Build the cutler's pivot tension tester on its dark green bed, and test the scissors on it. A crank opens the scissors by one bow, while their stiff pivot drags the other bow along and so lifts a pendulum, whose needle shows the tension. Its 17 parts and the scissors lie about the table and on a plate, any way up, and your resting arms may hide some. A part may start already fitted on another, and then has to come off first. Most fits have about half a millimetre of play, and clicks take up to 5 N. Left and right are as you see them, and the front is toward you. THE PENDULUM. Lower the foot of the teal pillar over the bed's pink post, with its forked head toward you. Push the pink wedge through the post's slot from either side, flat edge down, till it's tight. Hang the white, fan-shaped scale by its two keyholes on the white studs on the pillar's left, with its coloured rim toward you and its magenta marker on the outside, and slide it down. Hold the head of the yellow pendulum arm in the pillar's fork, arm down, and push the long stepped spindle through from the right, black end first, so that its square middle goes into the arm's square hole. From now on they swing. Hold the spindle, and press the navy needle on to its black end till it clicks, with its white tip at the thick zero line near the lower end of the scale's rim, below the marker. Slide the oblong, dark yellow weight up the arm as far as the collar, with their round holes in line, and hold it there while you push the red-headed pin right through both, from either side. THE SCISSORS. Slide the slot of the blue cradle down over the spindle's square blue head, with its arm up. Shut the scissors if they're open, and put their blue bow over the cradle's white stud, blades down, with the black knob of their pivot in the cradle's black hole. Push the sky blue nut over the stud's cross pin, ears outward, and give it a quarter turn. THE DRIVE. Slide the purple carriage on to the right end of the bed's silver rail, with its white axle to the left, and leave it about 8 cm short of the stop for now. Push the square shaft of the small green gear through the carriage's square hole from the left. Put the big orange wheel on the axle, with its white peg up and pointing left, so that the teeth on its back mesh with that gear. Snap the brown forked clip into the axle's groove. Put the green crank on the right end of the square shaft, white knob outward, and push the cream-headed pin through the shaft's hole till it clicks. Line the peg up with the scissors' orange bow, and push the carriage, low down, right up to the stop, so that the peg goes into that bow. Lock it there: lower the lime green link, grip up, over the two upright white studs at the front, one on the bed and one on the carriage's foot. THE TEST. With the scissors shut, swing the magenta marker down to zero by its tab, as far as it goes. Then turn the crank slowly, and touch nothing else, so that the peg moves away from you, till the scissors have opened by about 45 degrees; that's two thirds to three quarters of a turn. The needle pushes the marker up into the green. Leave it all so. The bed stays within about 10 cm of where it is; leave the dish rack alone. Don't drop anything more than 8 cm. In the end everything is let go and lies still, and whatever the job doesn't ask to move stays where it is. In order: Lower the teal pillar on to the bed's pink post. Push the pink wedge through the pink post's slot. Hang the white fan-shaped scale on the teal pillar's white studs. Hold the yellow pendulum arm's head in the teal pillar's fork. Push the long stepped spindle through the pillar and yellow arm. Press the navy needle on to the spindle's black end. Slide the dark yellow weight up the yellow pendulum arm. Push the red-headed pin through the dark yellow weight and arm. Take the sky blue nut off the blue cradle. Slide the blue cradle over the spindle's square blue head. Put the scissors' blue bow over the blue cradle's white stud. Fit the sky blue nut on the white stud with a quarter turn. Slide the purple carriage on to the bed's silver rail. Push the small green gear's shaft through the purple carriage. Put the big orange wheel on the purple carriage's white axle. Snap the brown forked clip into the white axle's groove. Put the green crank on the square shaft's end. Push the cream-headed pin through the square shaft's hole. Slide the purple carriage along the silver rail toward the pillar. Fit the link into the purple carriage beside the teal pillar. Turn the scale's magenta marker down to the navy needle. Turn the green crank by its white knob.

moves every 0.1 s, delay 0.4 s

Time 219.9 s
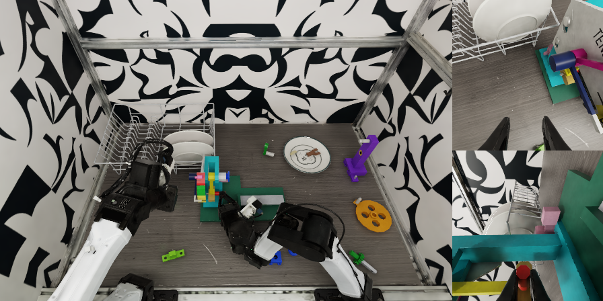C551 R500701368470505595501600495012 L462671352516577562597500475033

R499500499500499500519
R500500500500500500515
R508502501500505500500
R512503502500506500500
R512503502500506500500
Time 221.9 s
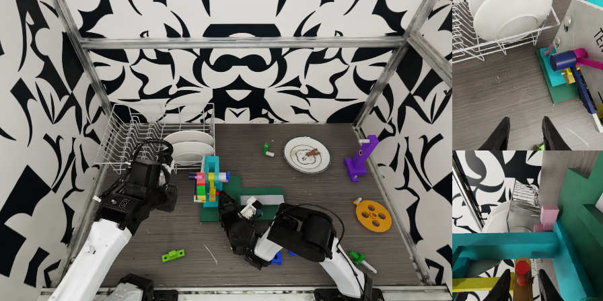C551 R501704364469507595504600494029 L462671352516577561597500475033

R502485494496493497500
R501489495496492495500
R500492495495491494505
R501495496495491493505
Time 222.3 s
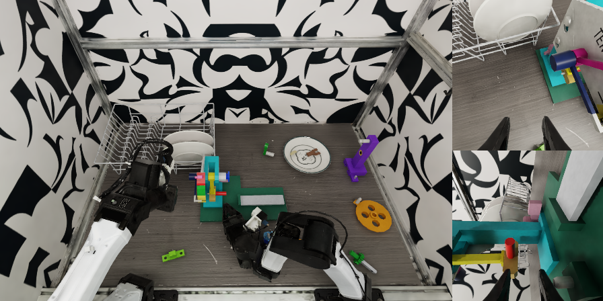C551 R504705357467510594508599493029 L462671352516577561597500475033

R503495497495491493500
R504494497495491493500
R504495497494491492500
R504494497495491492500
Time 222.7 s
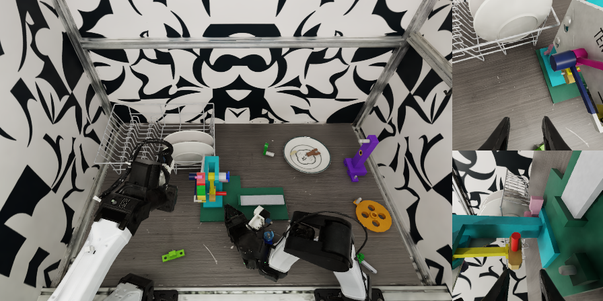C551 R505703354460517590516598488034 L462671352516577562597500475033

R504495497495491492500
R505497496495491491500
R506498496495491491505
R506497496495491491505
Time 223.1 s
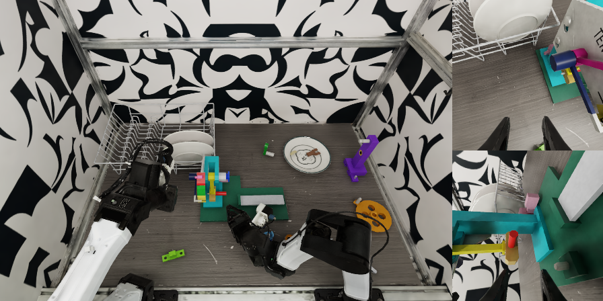C551 R507703353456524586522596485034 L462671352516577562597500475033

R506497495495491490500
R507498495495490490500
R508502493494489488500
R510505491492487487500
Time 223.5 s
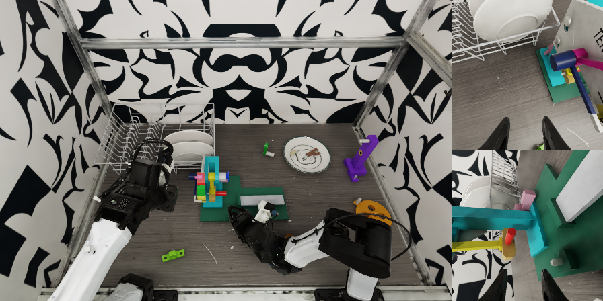C551 R509702352451532581531593481037 L462671352516577562597500475033

R514510484489483481505
R518513479486478477505
R525510475482473473507
R529505473479469470505
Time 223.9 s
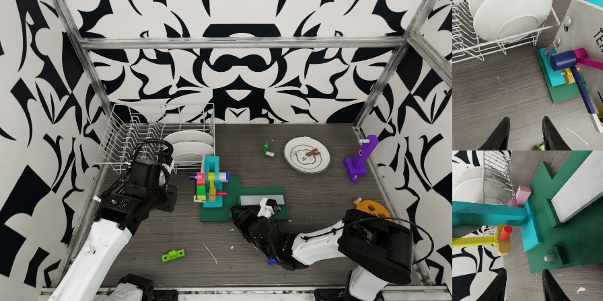C551 R511703350448542575541589479038 L462671352516577562597500475033

R524495480482471475505
R519491483485474479500
R516495484488479483500
R514497486490482485500
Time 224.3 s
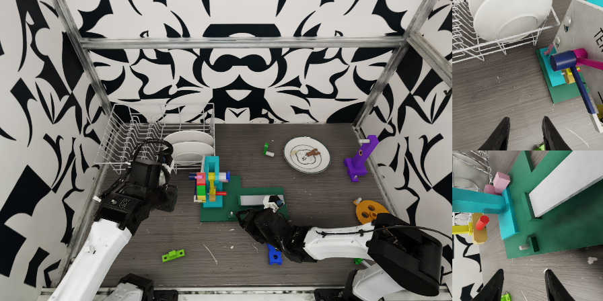C551 R518706346448563558563574476045 L462671352516577562597500475033

R513496488491484487500
R513495490492485488500
R513496491492486488505
R514498490491486488505
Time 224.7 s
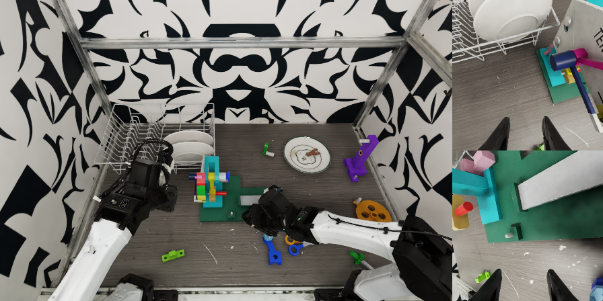C551 R524704343453581535582555483049 L462671352516577562597500475033

R514498491491486488500
R514497491491486488500
R514496491491486488500
R514496490491486487500
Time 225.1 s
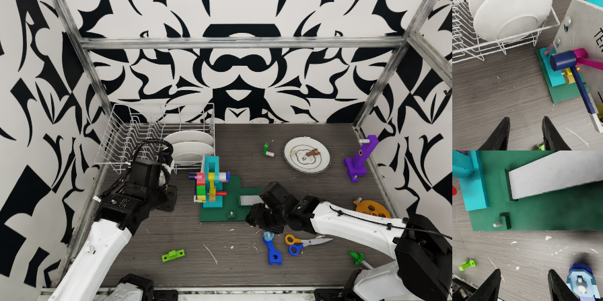C551 R527703341458587525588545489052 L462671352516577562597500475033

R515496490491486487505
R516496490491486487505
R518496490490486487500
R519495490490486487500
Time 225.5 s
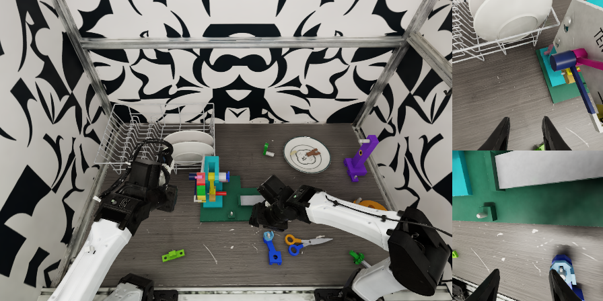C551 R531704340468594513594533497053 L462671352516577562597500475033

R521495489489485485500
R522494487488485484500
R518494491489486485500
R515494494490487486500
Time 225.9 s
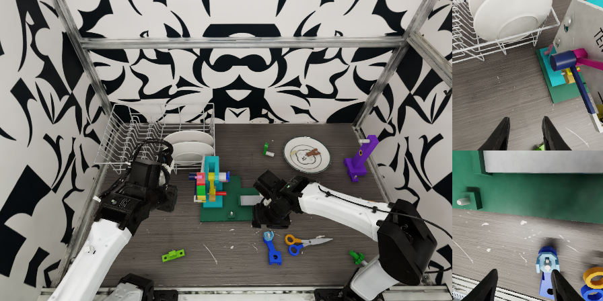C551 R534704338479598502598521507057 L462671352516577562597500475033

R512494496493491490500
R510494496495494493500
R510494495497497496500
R507494496498498497500
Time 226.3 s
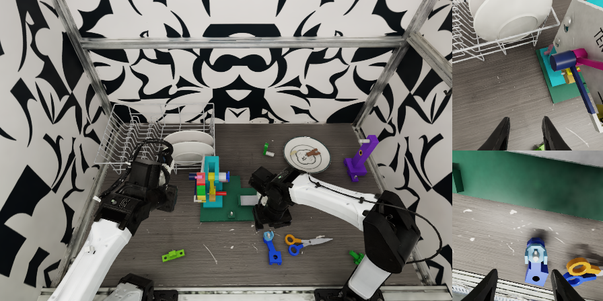C551 R537704337492599491598510519057 L462671352516577562597500475033

R505494498
R505494498
R504495499
R503496499
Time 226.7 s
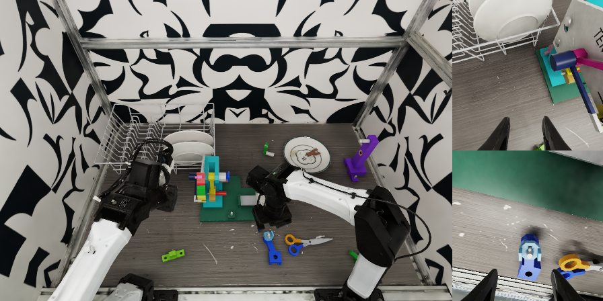C551 R538704336498599487597505524057 L462671352516577562597500475033

R502498500
hold
hold
hold
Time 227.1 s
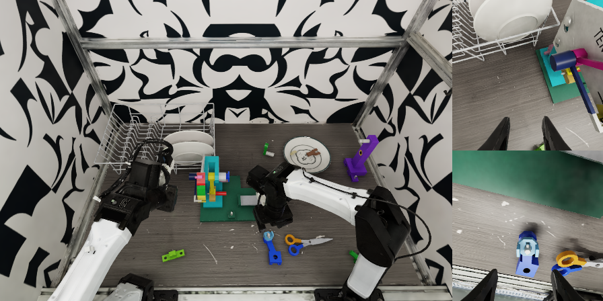C551 R540703335500599485597504525057 L462671352516577562597500475033

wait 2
R497507502501501502500
R495515503502502503500
R496522502502502502500
R498528498
R500529495499501500500
R502530492498501499500
